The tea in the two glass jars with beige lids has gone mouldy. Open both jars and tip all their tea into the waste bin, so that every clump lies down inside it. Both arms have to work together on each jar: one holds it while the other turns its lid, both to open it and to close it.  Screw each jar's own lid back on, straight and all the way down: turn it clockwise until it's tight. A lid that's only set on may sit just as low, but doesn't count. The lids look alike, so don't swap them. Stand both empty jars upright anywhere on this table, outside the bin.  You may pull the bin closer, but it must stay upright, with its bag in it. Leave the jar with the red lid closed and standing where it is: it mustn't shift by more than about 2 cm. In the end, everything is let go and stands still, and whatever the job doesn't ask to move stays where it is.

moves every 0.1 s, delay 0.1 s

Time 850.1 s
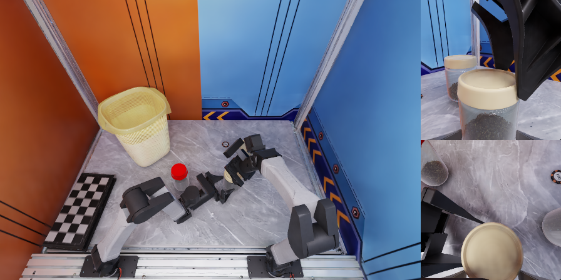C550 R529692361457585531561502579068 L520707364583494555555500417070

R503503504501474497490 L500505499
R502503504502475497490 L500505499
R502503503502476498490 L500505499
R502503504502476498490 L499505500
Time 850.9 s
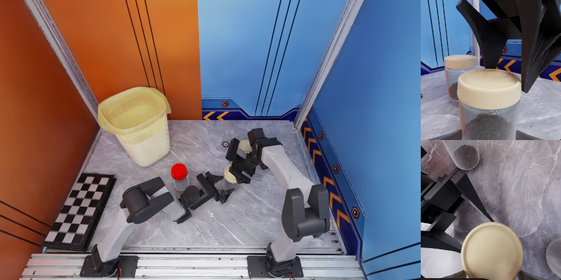C550 R531692363449585513527501596068 L520707364583494555555500417070

R501503504502479498490 L500505499
R501503504502479498490 L499505500
R501503503502484498490 L499505500
R500503502502489498490 L499505500
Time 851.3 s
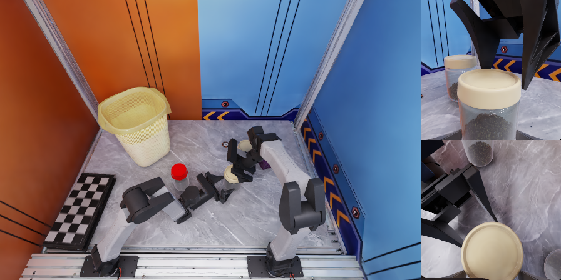C550 R531692364448585506512501599068 L520707364583494555555500417070

R500503501502492498490 L500505499
R500503501501494498490 L500505499
R500503501501494498490 L499505499
R500503500501495498490 L499505500
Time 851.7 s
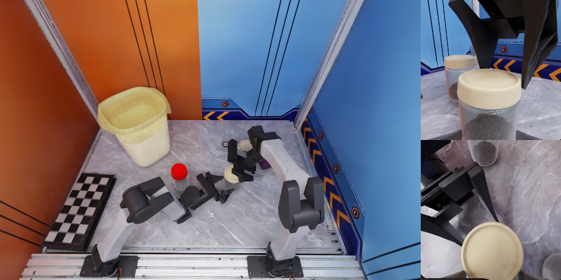C550 R531692365448585505510500600068 L520707364583494555555500417070

R500503500501495498490 L499505500
R500503500500496498490 L499505500
R500499500500498498490 L500504500
R500496500500500498490 L500503500
R500492500 L500504500
R500488500 L500504500
R500484500 L500504500
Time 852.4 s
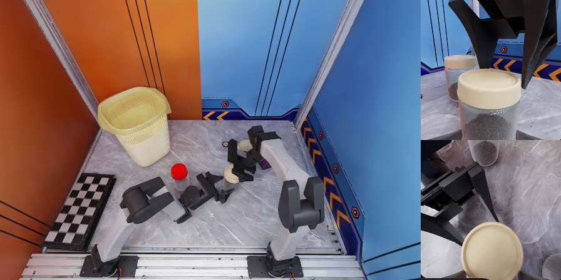C550 R531692364448585504510501600068 L520707364583494555555500417070

R500480500 L500504500
R500477500 L500504500
R499475500503499499490 L500504500
R499475501503499499490 L500504500
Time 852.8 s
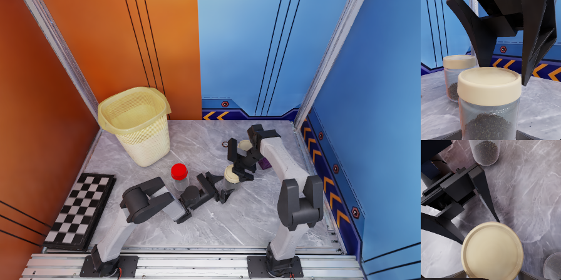C550 R531690364449586503510502600068 L521707364584494554555500416070

R499475501503499499490 L499504501
R499475501503499499490 L499504501
R499478502504499499490 L499503501
R498481503505499500490 L500504500
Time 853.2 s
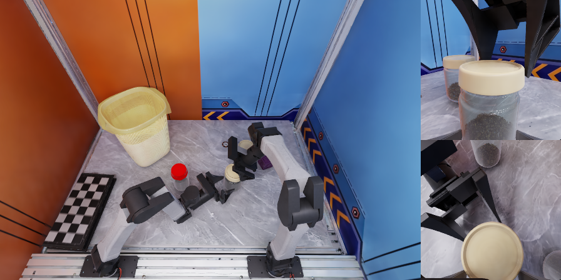C550 R532687363449586502510504599068 L521707364584494554555500416070

R498482504505499500490 L499504501
R498483505506499500490 L499504501
R498483506506499500490 L499504501
R497482507506499500490 L499504500
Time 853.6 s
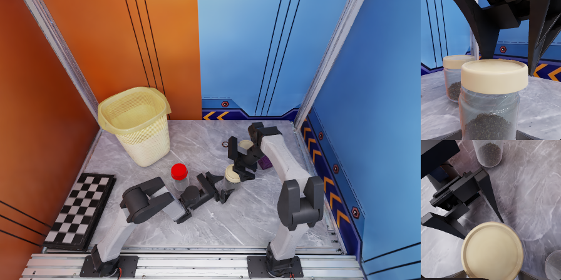C550 R532687363449586501510505599068 L521707364584494554555500416070

R497482507506499500490 L499504501
R498484506506499500490 L499504501
R499490503504500500490 L499503501
R500494500 L500504500
